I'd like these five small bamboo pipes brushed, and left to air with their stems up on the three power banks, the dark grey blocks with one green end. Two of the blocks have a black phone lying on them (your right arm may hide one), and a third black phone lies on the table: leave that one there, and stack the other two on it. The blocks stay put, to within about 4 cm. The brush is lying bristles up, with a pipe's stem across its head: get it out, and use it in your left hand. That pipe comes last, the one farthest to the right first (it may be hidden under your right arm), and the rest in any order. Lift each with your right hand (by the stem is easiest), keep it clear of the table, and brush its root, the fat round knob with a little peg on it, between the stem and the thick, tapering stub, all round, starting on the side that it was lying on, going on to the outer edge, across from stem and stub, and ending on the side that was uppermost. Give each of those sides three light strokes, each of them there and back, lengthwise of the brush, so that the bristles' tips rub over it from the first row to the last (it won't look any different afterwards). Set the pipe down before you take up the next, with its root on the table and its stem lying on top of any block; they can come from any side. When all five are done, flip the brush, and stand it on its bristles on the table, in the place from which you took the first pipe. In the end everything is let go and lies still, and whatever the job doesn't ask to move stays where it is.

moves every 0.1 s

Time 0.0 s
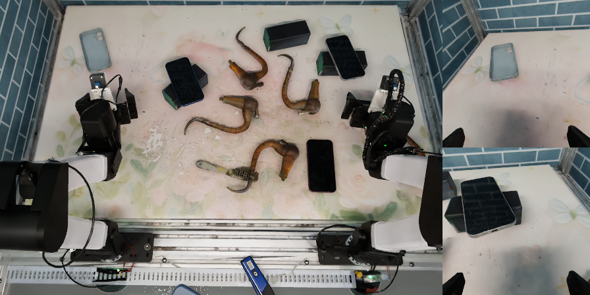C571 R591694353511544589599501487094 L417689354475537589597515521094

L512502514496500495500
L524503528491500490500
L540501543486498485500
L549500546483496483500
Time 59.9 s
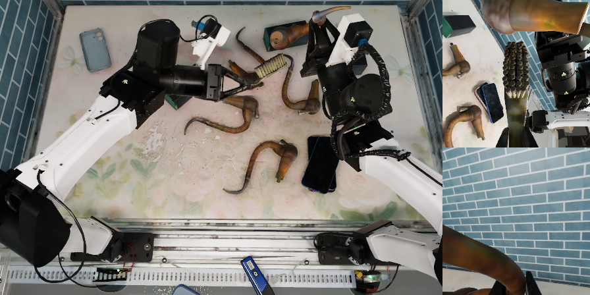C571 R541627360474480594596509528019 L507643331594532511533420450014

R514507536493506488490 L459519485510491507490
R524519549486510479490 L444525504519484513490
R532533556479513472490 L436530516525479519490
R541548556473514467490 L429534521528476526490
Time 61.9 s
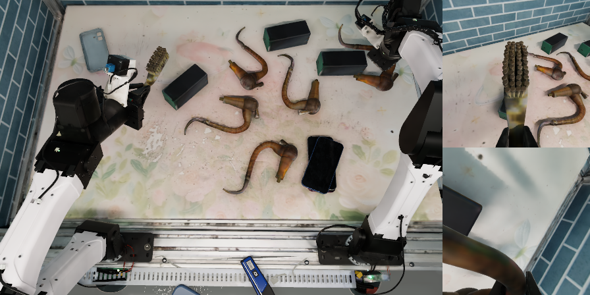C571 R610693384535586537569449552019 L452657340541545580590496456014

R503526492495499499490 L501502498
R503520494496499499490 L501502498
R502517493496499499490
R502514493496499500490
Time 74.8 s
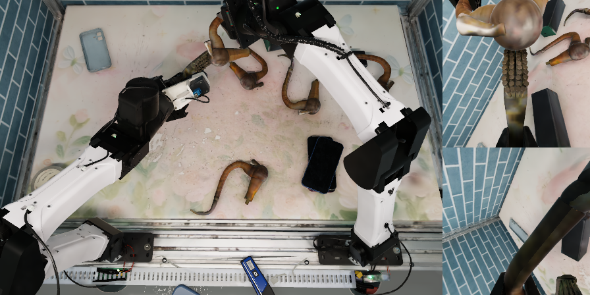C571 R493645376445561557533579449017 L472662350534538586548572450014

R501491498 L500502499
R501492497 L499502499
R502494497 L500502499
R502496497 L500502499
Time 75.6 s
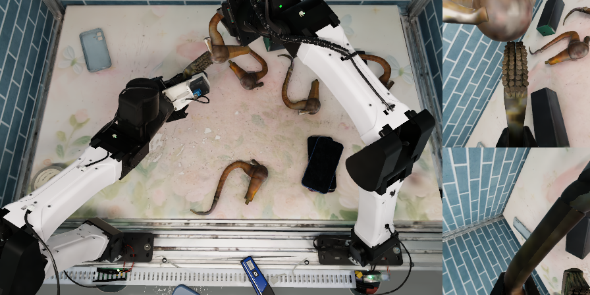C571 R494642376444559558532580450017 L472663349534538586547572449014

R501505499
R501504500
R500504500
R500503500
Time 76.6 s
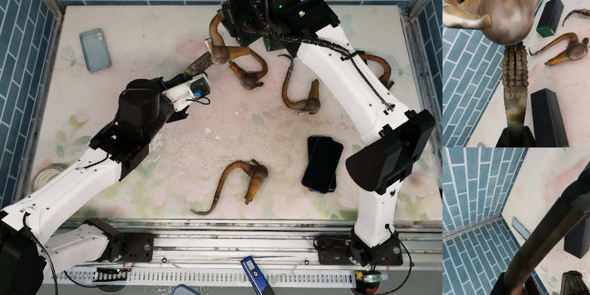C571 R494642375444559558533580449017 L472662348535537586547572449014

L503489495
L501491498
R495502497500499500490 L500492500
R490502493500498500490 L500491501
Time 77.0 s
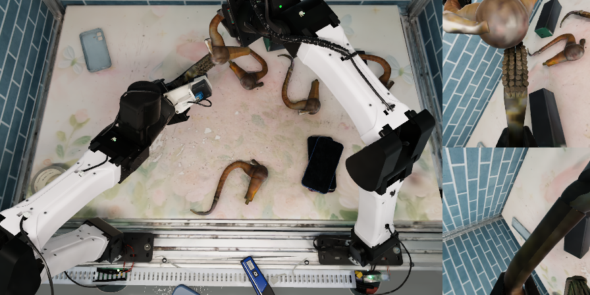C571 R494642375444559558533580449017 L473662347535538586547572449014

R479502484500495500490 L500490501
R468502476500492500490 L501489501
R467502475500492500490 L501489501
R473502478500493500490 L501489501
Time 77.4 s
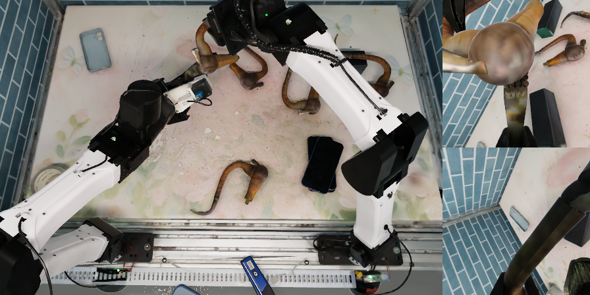C571 R485642369440559553536580452017 L473660347534538586547572449014

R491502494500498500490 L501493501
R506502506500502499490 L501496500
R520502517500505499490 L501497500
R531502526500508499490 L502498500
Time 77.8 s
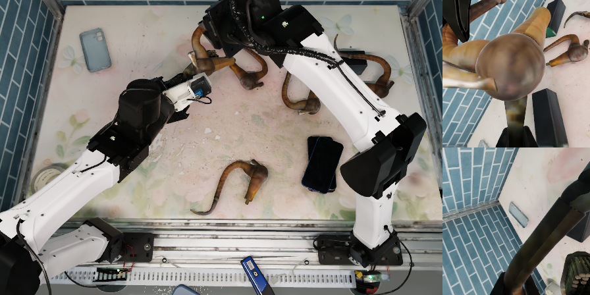C571 R485643369440560553536580452017 L472659347533538587548572450014

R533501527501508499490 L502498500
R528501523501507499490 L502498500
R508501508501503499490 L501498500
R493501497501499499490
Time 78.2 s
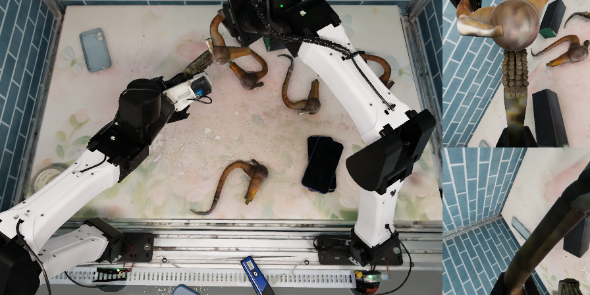C571 R494643375444560557533580449017 L472659347533538587548572450014

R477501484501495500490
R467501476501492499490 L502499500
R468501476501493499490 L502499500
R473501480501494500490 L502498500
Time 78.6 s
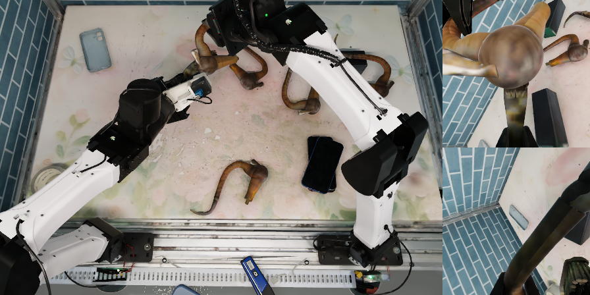C571 R484643368439560552537580452017 L472659347533538586548572450014

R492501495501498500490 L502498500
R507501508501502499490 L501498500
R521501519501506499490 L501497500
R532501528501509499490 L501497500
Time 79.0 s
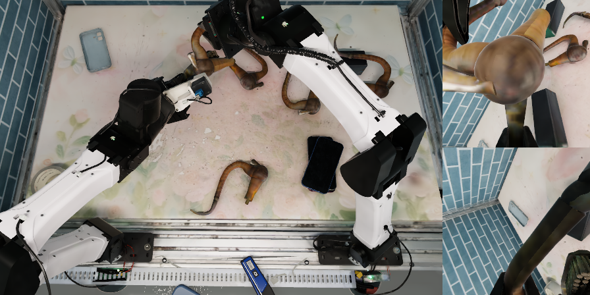C571 R485643368439560552536580452017 L473659347533538586548572450014

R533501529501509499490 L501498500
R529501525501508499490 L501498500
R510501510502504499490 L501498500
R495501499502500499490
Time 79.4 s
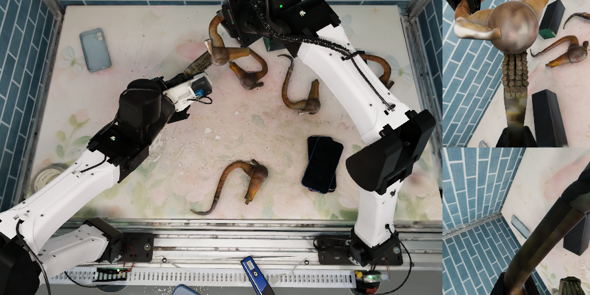C571 R493643375443560556533579449017 L473659347533538586548572450014

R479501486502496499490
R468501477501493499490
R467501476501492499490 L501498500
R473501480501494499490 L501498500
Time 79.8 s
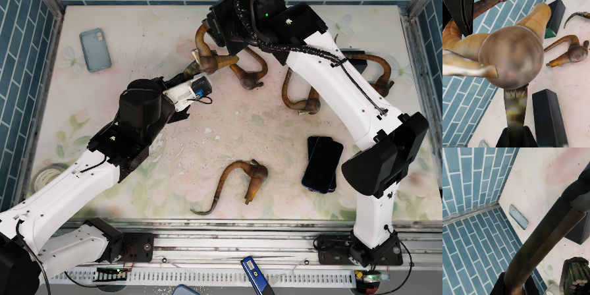C571 R485643368439560552536579451017 L473659347533538587548572450014

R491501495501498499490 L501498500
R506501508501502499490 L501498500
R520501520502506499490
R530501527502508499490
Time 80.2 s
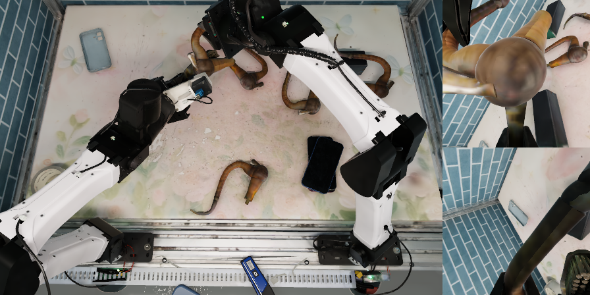C571 R485642368439560552536579451017 L473659347533537586548572450014

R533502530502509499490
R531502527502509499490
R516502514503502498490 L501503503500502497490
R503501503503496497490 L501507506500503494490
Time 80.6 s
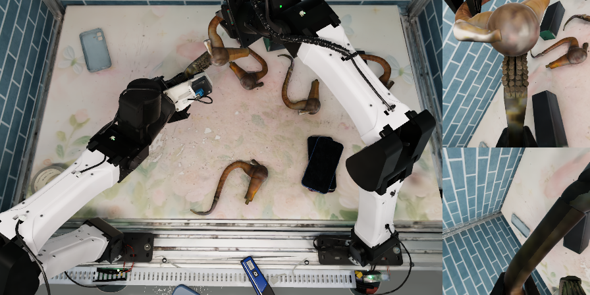C571 R493642374442560555533579449017 L473658347534537586548572450014

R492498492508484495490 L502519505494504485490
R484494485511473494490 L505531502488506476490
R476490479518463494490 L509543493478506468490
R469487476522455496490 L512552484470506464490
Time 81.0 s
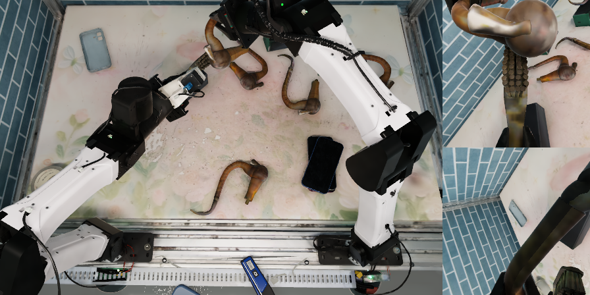C571 R489639370432557547546582467017 L475661348547534581561554442014

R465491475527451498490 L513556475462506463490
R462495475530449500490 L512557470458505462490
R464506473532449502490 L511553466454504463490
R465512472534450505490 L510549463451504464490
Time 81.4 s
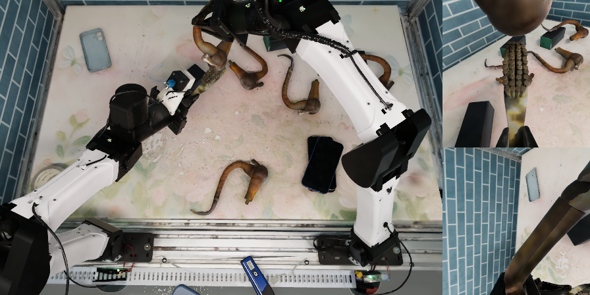C571 R480635363415547525551585513017 L479670341566537565569505428014

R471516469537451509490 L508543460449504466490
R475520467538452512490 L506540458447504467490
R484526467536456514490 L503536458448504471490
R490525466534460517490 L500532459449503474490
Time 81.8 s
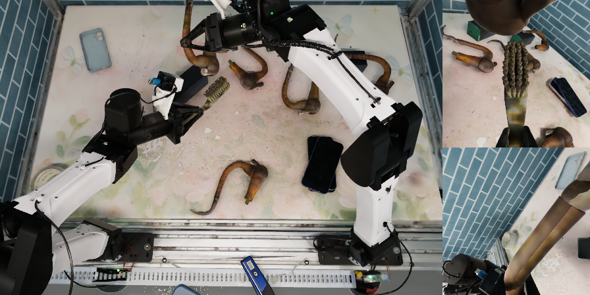C571 R474641354406535499528577557017 L481673332581536546558453434014

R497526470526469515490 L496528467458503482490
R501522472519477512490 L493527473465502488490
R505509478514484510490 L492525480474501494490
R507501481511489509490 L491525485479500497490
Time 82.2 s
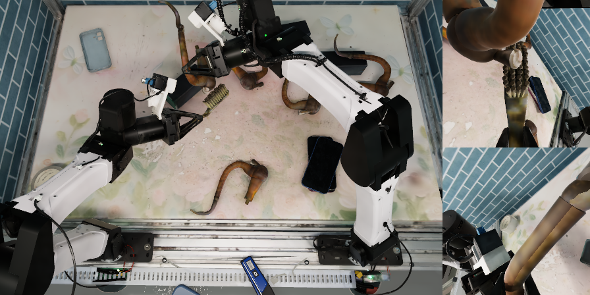C571 R474653347406529484510570571017 L481673328587532536548430447014

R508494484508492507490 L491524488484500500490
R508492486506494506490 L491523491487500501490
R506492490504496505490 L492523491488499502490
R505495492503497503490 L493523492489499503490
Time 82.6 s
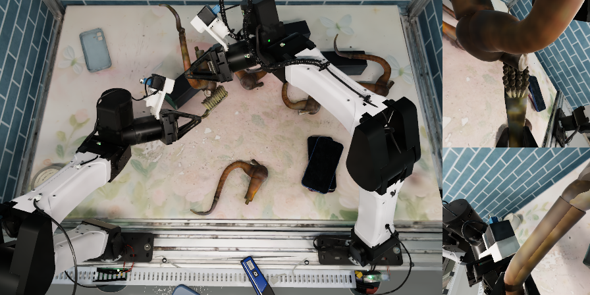C571 R475652345405527482505567574017 L481673328588532535546427450014

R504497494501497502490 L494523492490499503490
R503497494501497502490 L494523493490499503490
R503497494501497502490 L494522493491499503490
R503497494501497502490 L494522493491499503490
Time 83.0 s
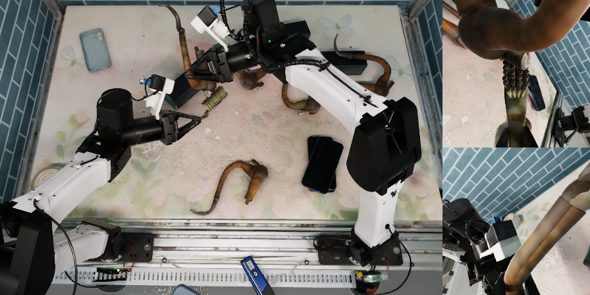C571 R475652344405526482504566575017 L480673327588533534546426451014

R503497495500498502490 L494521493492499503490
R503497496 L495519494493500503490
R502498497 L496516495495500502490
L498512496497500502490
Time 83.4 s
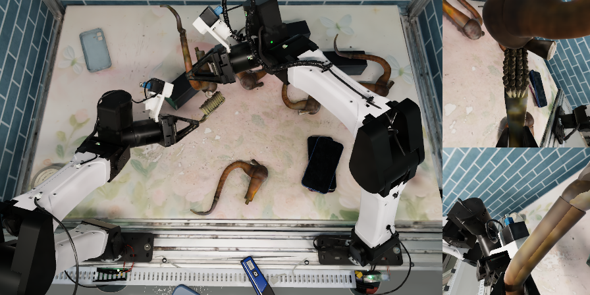C571 R476651343405525480501566575017 L479677326587536533548424456014

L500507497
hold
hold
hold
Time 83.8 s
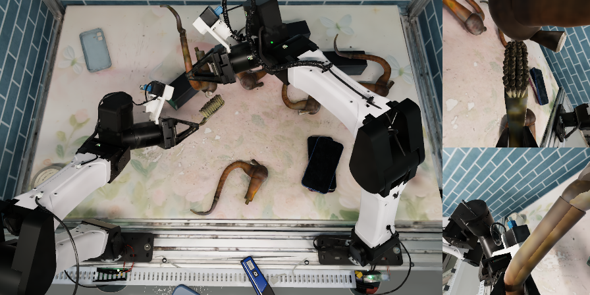C571 R476651343405525480501566576017 L479679325587537532549424457014

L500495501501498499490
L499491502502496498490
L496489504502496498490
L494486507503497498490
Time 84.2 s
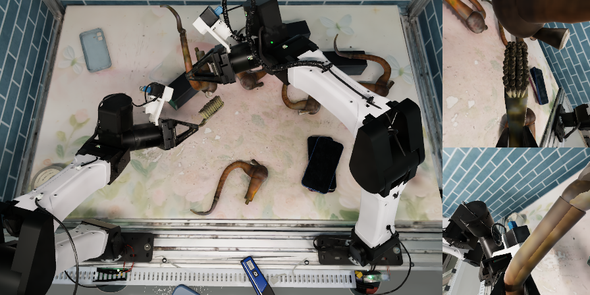C571 R476651343405525480501566575017 L478679325587538533549424458014

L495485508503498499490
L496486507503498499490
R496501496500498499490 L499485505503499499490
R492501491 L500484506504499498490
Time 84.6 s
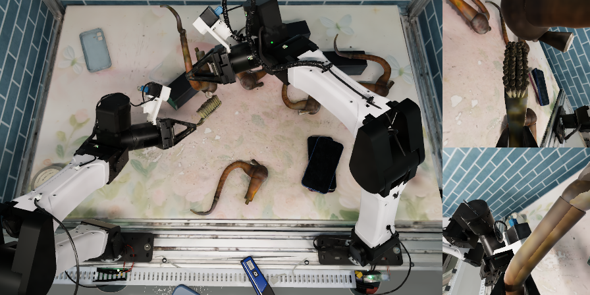C571 R476651343405525480501566575017 L477680325586538534550423460014

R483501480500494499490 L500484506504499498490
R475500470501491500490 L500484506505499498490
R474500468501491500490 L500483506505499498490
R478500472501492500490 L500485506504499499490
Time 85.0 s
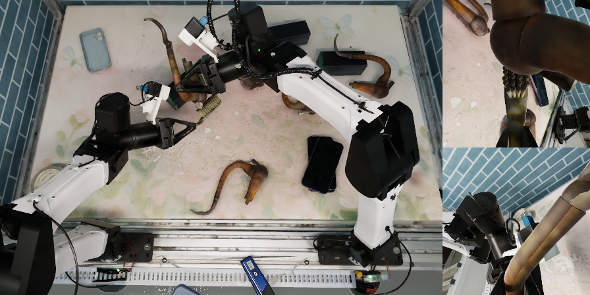C571 R469651334407525472495566575017 L477678326586537535549424458014

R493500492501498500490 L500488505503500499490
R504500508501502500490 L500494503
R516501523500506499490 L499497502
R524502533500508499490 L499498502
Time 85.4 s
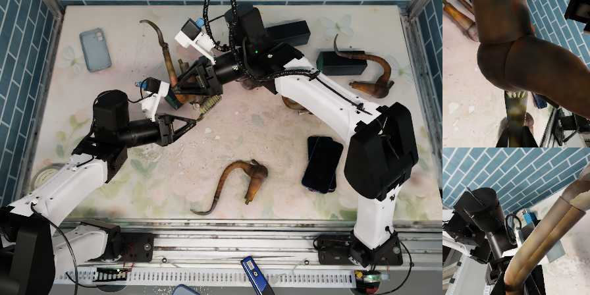C571 R470650336407524473495565576017 L477676327586536535549424457014

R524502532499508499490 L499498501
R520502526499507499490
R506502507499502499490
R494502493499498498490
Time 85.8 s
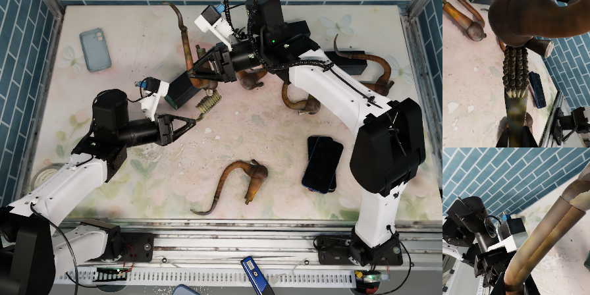C571 R476650344405524481501565576017 L477675327587536535549424457014

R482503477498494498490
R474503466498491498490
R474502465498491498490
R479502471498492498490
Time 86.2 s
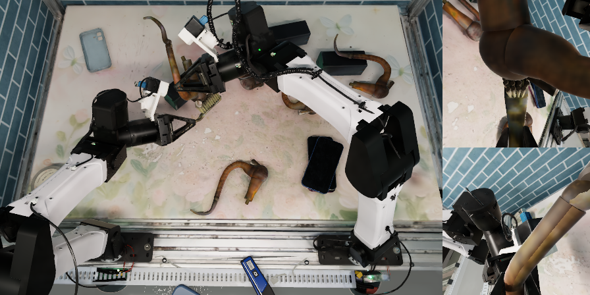C571 R469650335407524473495565576017 L477675327587536534548423457014

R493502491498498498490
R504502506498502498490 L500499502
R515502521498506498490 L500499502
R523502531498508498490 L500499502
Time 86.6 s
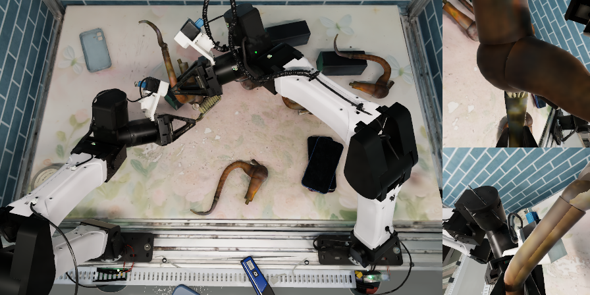C571 R470650335407524473495564576017 L477675327587536535549424457014

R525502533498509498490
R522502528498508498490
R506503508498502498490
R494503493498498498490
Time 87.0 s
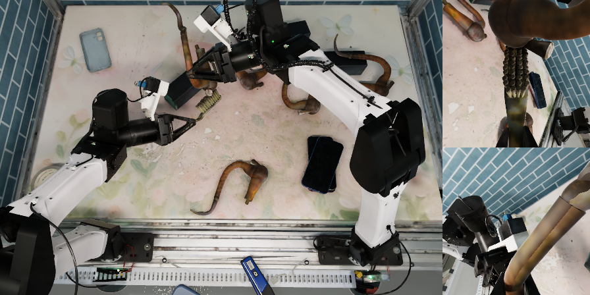C571 R476650344405524481501564577017 L477675327587536535549424457014

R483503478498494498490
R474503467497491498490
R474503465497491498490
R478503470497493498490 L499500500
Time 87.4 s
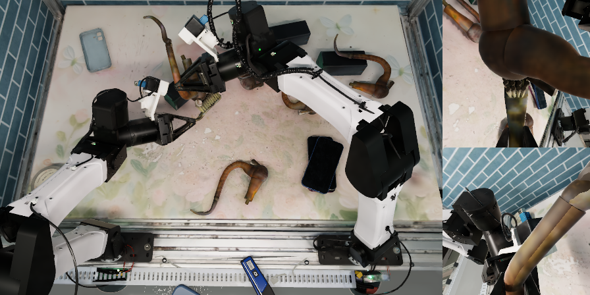C571 R469650335407524473494564577017 L477675327586536535549424457014

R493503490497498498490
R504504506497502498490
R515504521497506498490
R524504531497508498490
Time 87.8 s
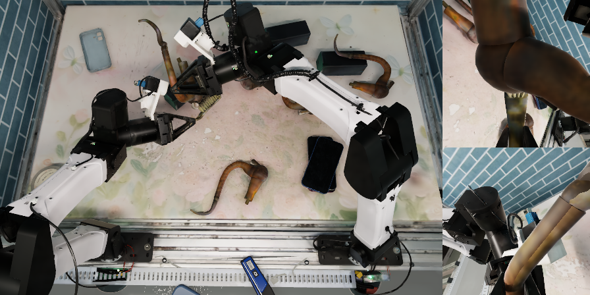C571 R469650336407524473494563577017 L477675327586536535549424456014

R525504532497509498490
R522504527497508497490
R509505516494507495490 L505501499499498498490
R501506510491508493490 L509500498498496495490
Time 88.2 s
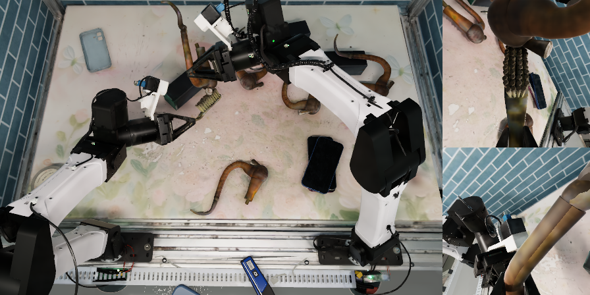C571 R476650344405524482501564577017 L477675327587535535548424457014

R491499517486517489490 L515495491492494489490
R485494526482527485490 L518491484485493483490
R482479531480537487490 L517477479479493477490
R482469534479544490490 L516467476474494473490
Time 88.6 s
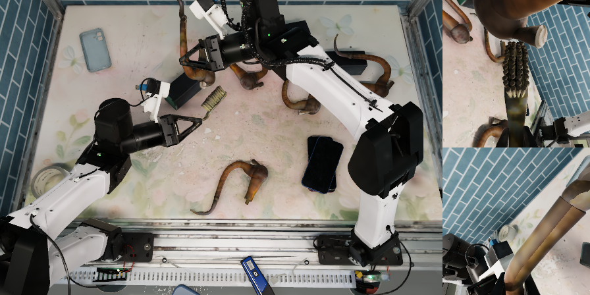C571 R472646350405532499524574563017 L482668324589524538538414466014

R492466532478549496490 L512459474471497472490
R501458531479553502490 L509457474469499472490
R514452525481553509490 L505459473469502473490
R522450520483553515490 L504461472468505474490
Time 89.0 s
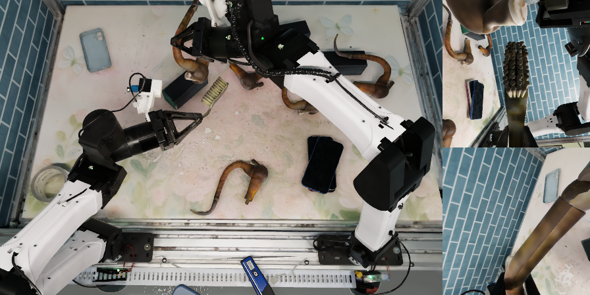C571 R471636354413537533547584529017 L483650318592506538512402485014

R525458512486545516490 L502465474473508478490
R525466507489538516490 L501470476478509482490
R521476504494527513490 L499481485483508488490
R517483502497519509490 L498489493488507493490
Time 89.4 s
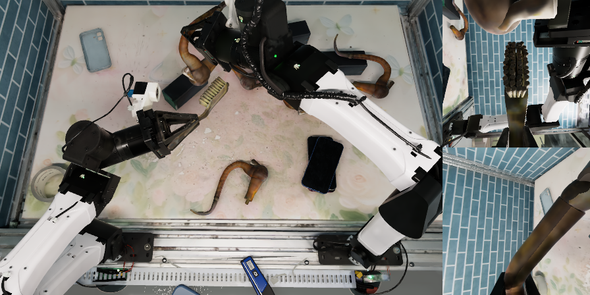C571 R478627351423533554542591504017 L483640312594495533494400500014

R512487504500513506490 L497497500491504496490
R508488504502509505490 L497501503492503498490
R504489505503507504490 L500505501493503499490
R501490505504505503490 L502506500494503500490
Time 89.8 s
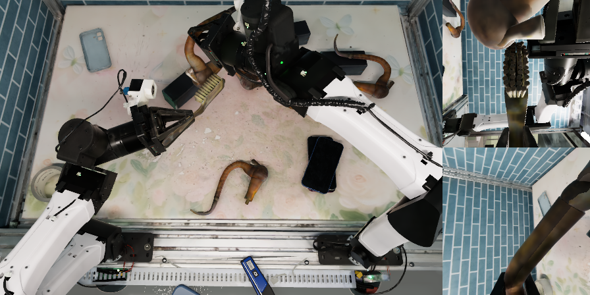C571 R481627351425533558540592499017 L481638313594493532492400503014

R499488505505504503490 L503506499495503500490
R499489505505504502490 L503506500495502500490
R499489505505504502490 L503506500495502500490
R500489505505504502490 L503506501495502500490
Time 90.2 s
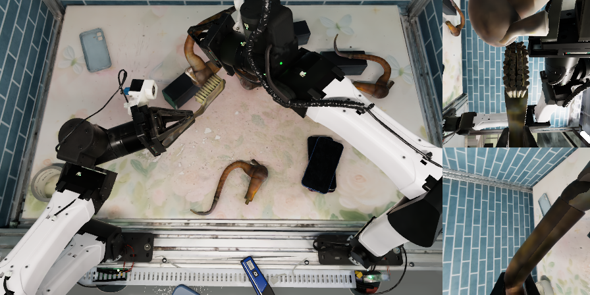C571 R480626351426532559539592499017 L481638313595494532492400504014

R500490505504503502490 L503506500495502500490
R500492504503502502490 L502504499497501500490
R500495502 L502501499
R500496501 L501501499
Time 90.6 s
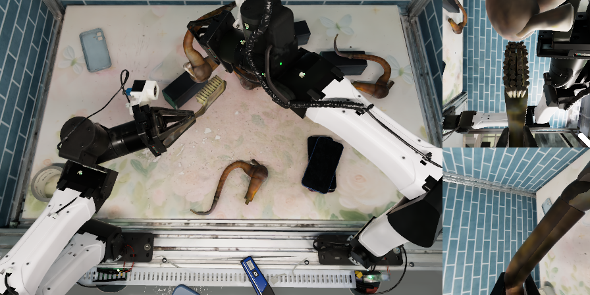C571 R480624352427529562538593501017 L481639313595494531492401507014

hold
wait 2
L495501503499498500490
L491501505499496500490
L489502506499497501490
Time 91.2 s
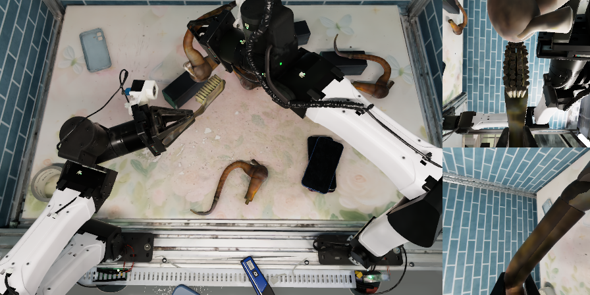C571 R480624352427529562538593501017 L481639314594494533492401507014

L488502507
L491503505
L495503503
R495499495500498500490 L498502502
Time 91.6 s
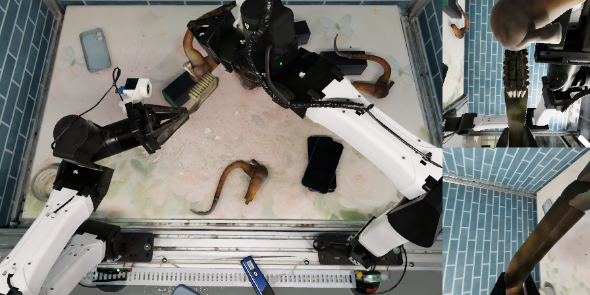C571 R480624352427529562538593501017 L478639315594495533492401507014

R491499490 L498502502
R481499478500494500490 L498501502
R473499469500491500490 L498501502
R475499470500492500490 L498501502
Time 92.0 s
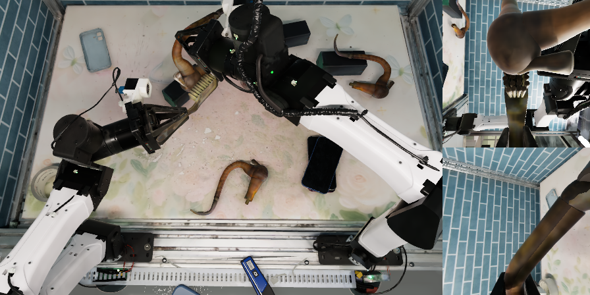C571 R474624345423529557537593504017 L478639315594495533492401507014

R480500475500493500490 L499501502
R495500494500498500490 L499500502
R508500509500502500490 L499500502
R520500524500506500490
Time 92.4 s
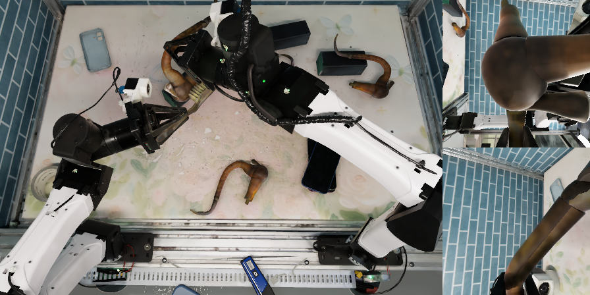C571 R471624341421529554537593505017 L478639315594495532492401508014

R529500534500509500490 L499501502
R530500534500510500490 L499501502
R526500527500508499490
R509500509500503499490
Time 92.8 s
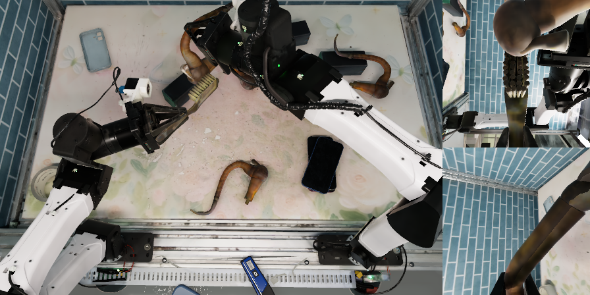C571 R479624351426529561537593502017 L478640315595496532493401508014

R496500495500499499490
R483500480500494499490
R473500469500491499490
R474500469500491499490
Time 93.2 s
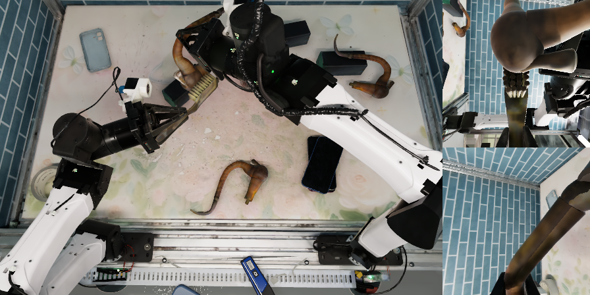C571 R474624346423528557537593504017 L478640315595496532493401508014

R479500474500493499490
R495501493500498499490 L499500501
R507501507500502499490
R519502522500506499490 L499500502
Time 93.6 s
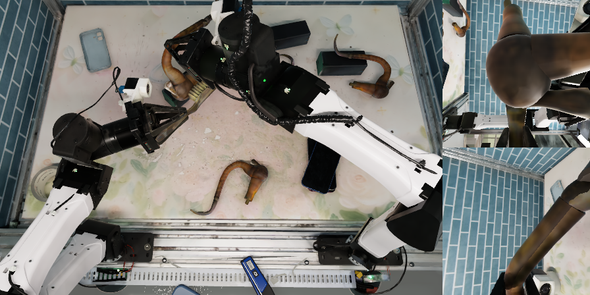C571 R471623342421528554537593505017 L478640315595495532493401508014

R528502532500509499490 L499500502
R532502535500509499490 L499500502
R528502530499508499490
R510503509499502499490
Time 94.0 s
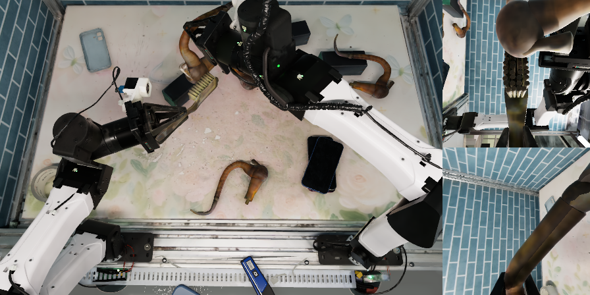C571 R479623351426528562537593502017 L478640316594496533492401508014

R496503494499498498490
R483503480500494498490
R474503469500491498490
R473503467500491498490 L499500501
